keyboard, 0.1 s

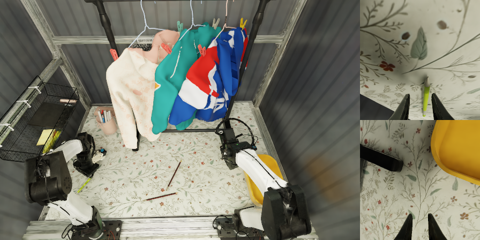R 237 791 407, 22 91 36, 35 27 -90, 21. L -475 860 358, -22 96 -16, 87 12 -48, 27. Camera 889, -1 77 64, 100 1 0

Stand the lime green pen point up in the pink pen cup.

-
